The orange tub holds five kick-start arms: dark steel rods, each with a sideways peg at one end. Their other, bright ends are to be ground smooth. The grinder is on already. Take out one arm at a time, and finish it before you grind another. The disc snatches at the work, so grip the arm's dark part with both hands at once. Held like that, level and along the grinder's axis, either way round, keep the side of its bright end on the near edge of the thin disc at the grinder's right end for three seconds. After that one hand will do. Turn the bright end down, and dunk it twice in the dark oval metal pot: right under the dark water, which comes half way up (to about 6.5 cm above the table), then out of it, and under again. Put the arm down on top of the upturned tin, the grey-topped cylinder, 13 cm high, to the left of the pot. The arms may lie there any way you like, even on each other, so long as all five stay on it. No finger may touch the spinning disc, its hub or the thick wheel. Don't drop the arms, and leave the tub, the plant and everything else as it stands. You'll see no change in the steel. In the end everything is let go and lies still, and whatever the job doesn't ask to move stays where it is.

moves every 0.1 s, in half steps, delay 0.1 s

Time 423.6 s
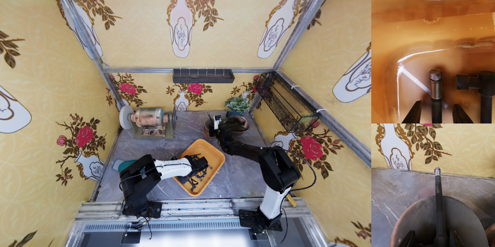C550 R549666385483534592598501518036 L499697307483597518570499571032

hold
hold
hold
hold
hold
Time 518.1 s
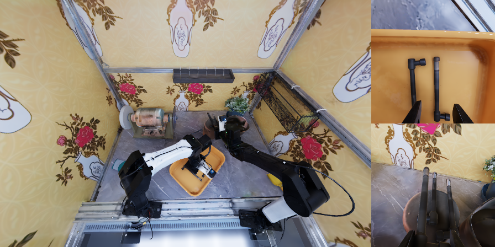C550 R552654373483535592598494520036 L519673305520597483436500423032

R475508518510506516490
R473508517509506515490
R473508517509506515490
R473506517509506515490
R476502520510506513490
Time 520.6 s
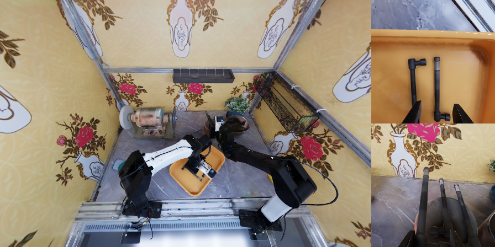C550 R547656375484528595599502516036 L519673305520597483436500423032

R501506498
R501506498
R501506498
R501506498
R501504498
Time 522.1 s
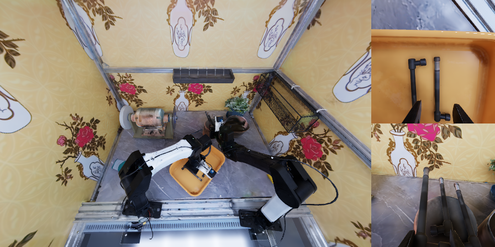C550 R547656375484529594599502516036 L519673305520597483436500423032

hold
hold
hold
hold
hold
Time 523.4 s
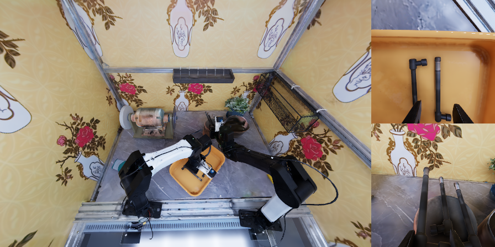C550 R547657375484529594599502516036 L520674306522596484436502423032

R493534518495498506490 L505576504503502497500
R493530518497498507490 L500576500
R496516517501498508490 L503566503500502500500
R496502515505500509490 L506552505
R494496513505500509490 L506544505
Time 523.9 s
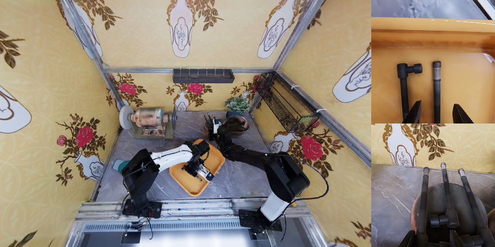C550 R546665376484535592599501517036 L519688305521596483436501423032

R496498512505500509490 L502540501501502498500
R495500509504500508490 L502534501
R495500509504500508490 L502526501
R497500507504500508490 L500522500
R497500507502500507490 L498520499500502500500
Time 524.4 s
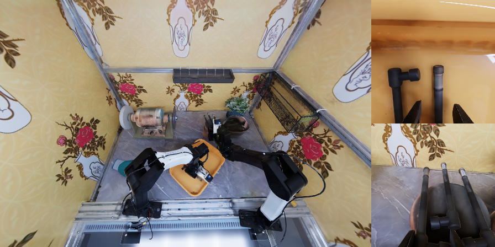C550 R546666377483534593599502517036 L519693305521596484436501423032

R498504506502498507490 L497524497
R498506506502498507490 L497526497497502503500
R498506506502500507490 L495524496
R498504506 L497516497
R499500504503500505490 L497510497
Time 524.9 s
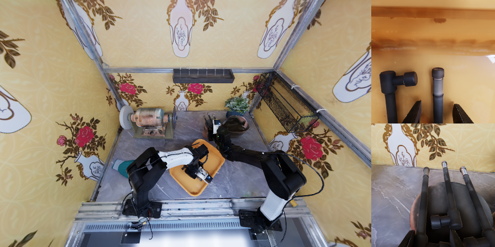C550 R546667377483534592598503517036 L519696305520596483436500423032

R499496504503500505490 L498506499
R499496504503500505490 L497506497
R499498504 L497506497
R499500504 L497508497
L497506497
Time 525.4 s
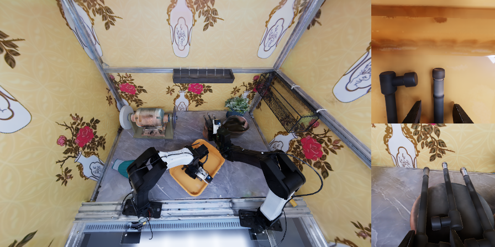C550 R546667377482533593598504517036 L519696305521596483436500423032

L497506497
L500502497
L501500498
L500500500
hold
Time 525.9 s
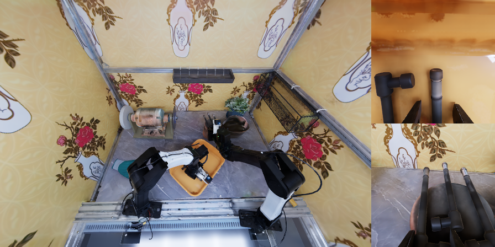C550 R546667377482532593598505517036 L519697305520596483436500424032

hold
hold
hold
hold
hold
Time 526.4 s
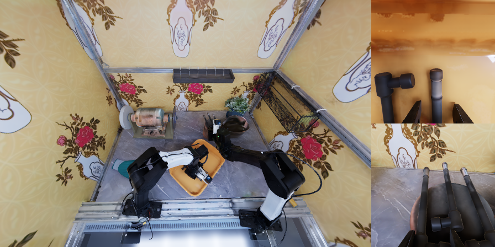C550 R546667377482532593598505517036 L519697305520596483435500424032

hold
hold
hold
hold
hold
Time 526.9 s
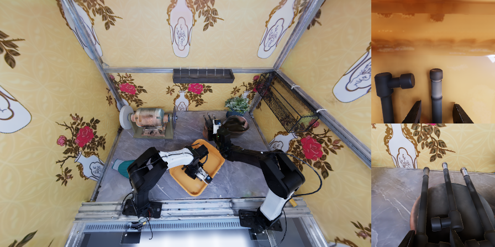C550 R546667377482532593598505517036 L519697305520596483435500424032

hold
hold
hold
hold
hold
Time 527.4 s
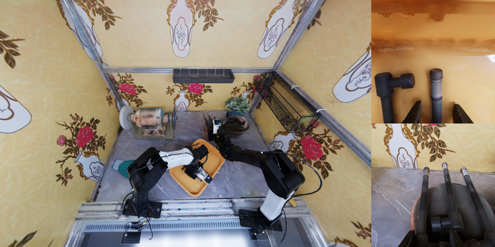C550 R546667377482532593598505517036 L519697305520596483435500424032

hold
hold
hold
hold
hold
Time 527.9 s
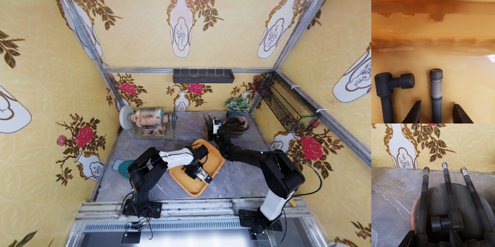C550 R546667377482532593598505517036 L519697305520596483435500424032

hold
hold
hold
hold
hold
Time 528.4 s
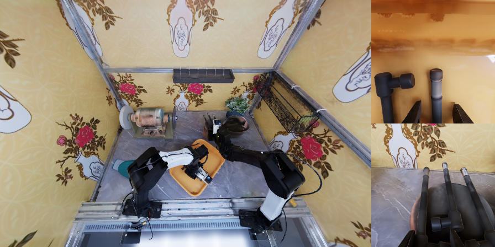C550 R546667377482532593598505517036 L519697305520596483435500424032

hold
hold
hold
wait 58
R500500500500500500514 L500500500500500500468
R500498500500500500509 L500500500502500501468
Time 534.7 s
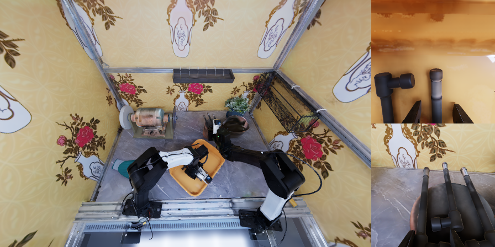C550 R546667377482533593598505517036 L519697305520596483435500424012

R500498500500500500508 L500500500500500500488
R503508497 L500500500502500501491
R505516494 L500500500502500501491
R505516494 L500500500500500500491
R503516493
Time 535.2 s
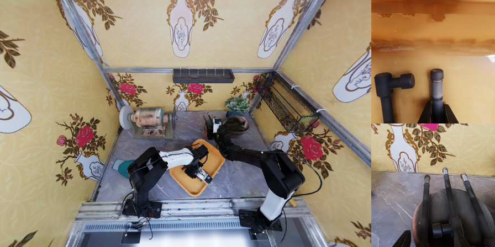C550 R545665378482530594598506517045 L519697305520596483435500424010

R505514491493500497500 L503478497498496499491
R506512489489500494500 L505456494494490498491
R505510491491500495500 L505456494494490498491
R501474486498498496500 L514436501494480485491
R497438485508494499500 L526416509496472473491
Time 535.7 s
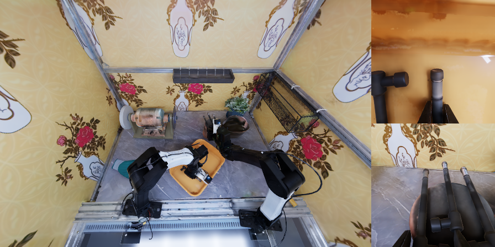C550 R546667377482534592598504517045 L517696303518596480439495421010

R492430481515488494500 L528406513495462465491
R488440477518484491500 L523408513493456461491
R488474480510486490500 L515436510493466471491
R489498486503488493500 L513460506495478481491
R489500491501492496500 L518472507497488485491
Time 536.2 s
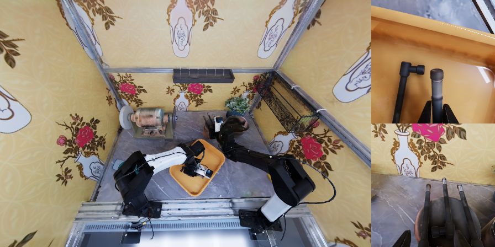C550 R546657376480528594598500521045 L519686304534592482455499411010

R489498491503492497500 L515474507500494487491
R491498492501494498500 L514474509502496488491
R491498492503494500500 L511474509503496487491
R492496494 L511476509504498488491
R495494496 L509478508503498490491
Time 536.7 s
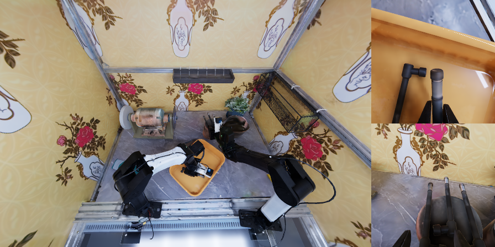C550 R546658375478528594597499523045 L520684304538591482458500409010

R498492499 L506488505
R498492499 L502498501
R500496500
hold
hold
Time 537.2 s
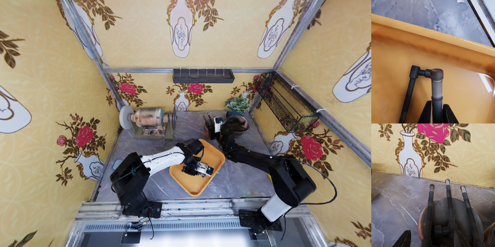C550 R545657375477526594597499524045 L521683305541590483458502409010

hold
hold
R495502496504496495507 L502486501496488492491
R492500494508490491507 L500472503493474484491
R489498491511484486508 L501460506490464474491
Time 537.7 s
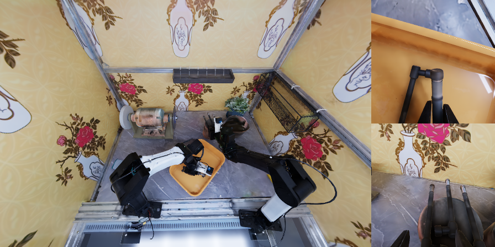C550 R545657374477526594597497525052 L521682305543589484462501407010

R486494491515480484500 L505450509488458470491
R484490492518480484506 L509454518488458467491
R482486491520478485500 L510460526488456467491
R484486492520480485500 L505466535488456467491
R485488493520480485500 L504466539487454466491
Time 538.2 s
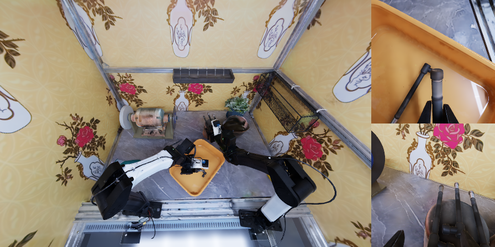C550 R542657372467520592592486536059 L518675307561579493490499401010

R487490494520480485500 L503464544488454464491
R487492494518480484500 L503462547489454463491
R487496494518480484500 L503460547491454464491
R485500493517478483500 L504456549492454462491
R485504493517478483500 L504454549492454462491
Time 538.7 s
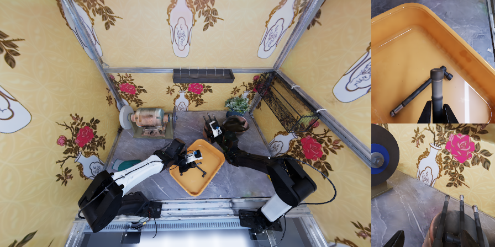C550 R540654370457513589585473545059 L515672313574567507520489403010

R485506493515478481500 L501454552493454461491
R485510493515480481500 L500454554493454461491
R484514492515480481500 L499452556495452462491
R484518492512480482500 L497448557497452462491
R485522493512480482500 L495446560497450462491
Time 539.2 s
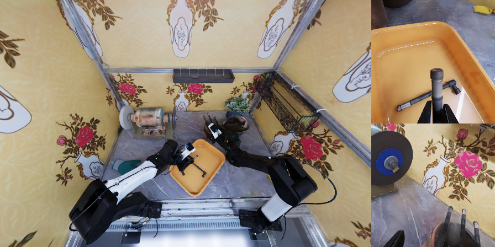C550 R537652368447507585576459551059 L513668319581554524543474413010

R487524494511480480500 L491450565500448462491
R487528494511478480500 L486452568499446463491
R485528493511478480500 L483456569499444463491
R485530493511478480500 L479454570500442462491
R482530493511480480500 L477452569502442463491
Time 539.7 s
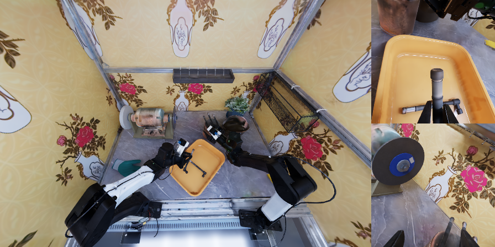C550 R535651366437504578564446554059 L510666326579544543560458432010

R484530495511480480500 L476450571502442463491
R484530497509480482500 L475448569503442461491
R483530502509480482500 L476450568503440461491
R483528505511478483500 L474456564500442462491
R481524508512478482500 L472462563499440463491
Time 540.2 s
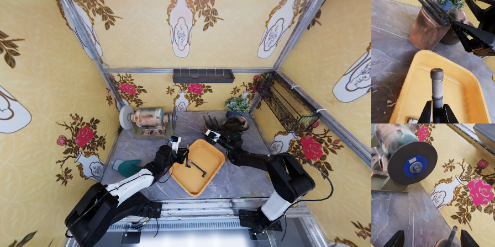C550 R532653364429505570551435557059 L505664335569535564569443456010

R481518510514478483500 L472466560499442463491
R481516510514480483500 L472468557499442463491
R481522510512480482500 L470468556499442463491
R481528510511480480500 L470466556499440463491
R481532510509478482500 L470464556499440463491
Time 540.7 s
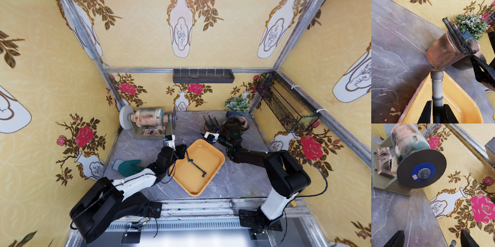C550 R529652364421503561538424553059 L501664342552531579569429483010

R482534509508478481500 L469462557499440463491
R484536507508480481500 L472452560500440462491
R484536507506480479500 L474444561504440460491
R482536509506480479500 L473450558503440461491
R484538510505480481500 L472462554499440463491
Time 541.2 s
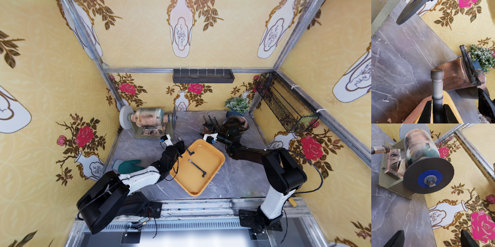C550 R526653364414505551523415548059 L497662349532530590556418508010

R485540509505480481500 L471472551496440466491
R485542509504480480500 L471478549496440466491
R487538510504482483500 L474482548495440468491
R487534513504484483500 L473486545494442469491
R486534514500486487500 L479484545496444471491
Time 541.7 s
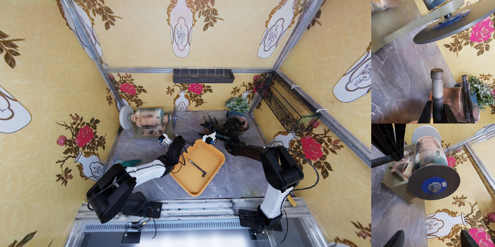C550 R524653365410508542510409540059 L493661357510534594535411529010

R486532514496490489500 L480482543499446473491
R490534512493494492500 L482484532502458481491
R488534508491496492500 L480488528501460483491
R485534509489498494500 L478492524500460484491
R484532510488498496500 L482490529500460484491
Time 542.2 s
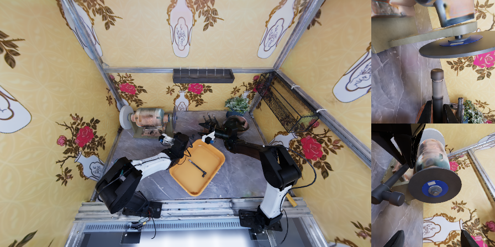C550 R522653366409510540506407537059 L492661362495539592516409539010

R486532511490498497500 L484488523502466488491
R485534509490498497500 L485486521503470493491
R484532507490498497500 L485484521507474495491
R484530507490498497500 L488480524508476496491
R484528507490500497500 L488480524510478498491
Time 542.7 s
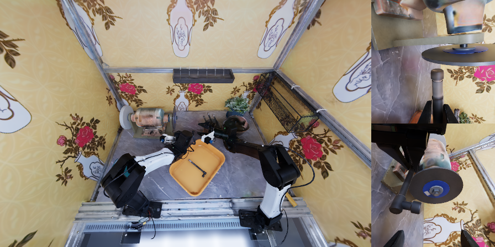C550 R521653366408510539505407537059 L492661365489542590505410543010

R488528508490500497500 L486480520510480500491
R490530510490500497500 L486480517509482502491
R491528511490500497500 L485482516509484502491
R491530511490500497500 L487482516510484503491
R494526508490500497500 L487480516510484503491
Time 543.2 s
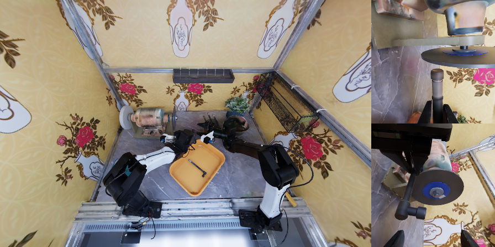C550 R520655367408511538505408538059 L491660366487543589503410543010

R496518502491500498500 L489482514510486503491
R499508502 L491484508509490502491
L493488505507494501491
L497492503
L500496503
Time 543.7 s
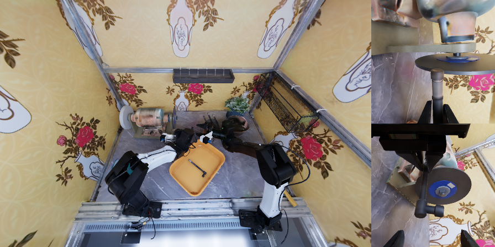C550 R520657367408513537504409541059 L490658367481539590502408540010

hold
hold
hold
hold
hold
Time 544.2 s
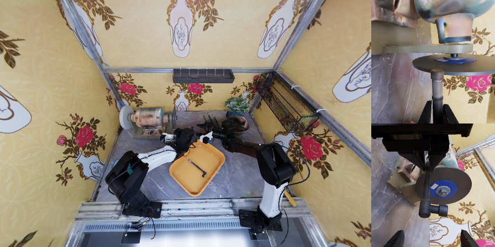C550 R520657367408513537504409541059 L490658367481538591501408539010

hold
hold
hold
hold
hold
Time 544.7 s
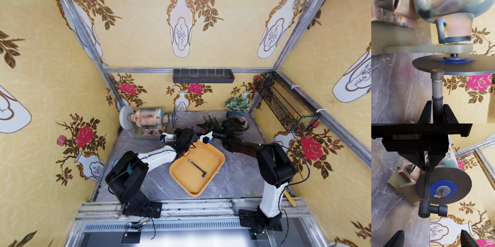C550 R520657367408513537504409542059 L490658367481538591502408539010

hold
hold
hold
hold
hold
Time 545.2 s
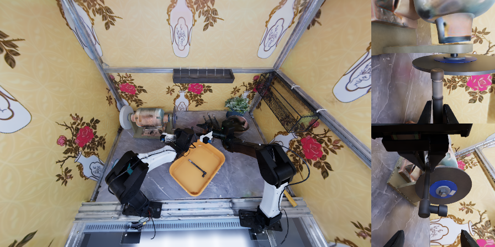C550 R520657367408513537504409542059 L490658367481538591502408539010

hold
hold
hold
hold
hold
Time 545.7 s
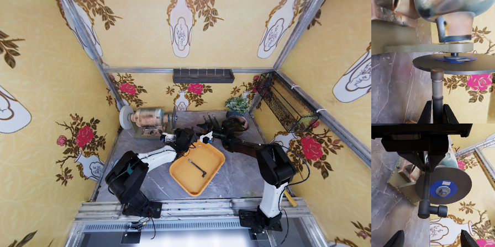C550 R520657367408513537504409542059 L490658367481538591502408539010

hold
hold
hold
hold
hold
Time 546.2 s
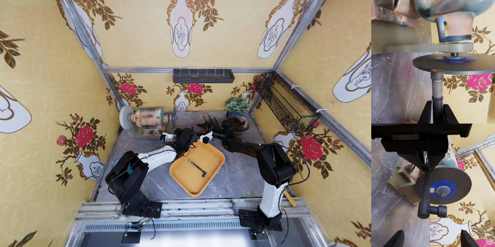C550 R520657367408513537504409542059 L490658367481538591502408539010

hold
hold
hold
R481500505500502503500
R461502510
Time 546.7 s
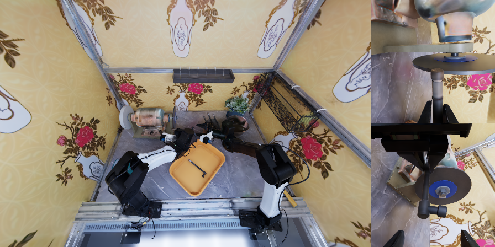C550 R519657367408513538504409541059 L490658367481538591502408539010

R444500506
R442494502500498503500
R459490500
R478492505
R491496505
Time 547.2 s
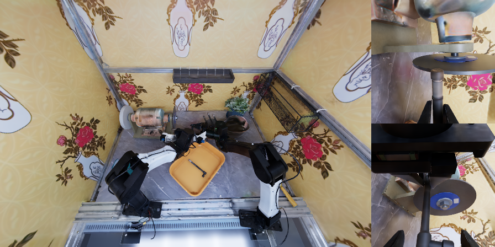C550 R509657367408512536505409541059 L490658368481538591502408539010

R496498505
hold
R497498500500500500460
R497498500502500501460
R497498500500500500461
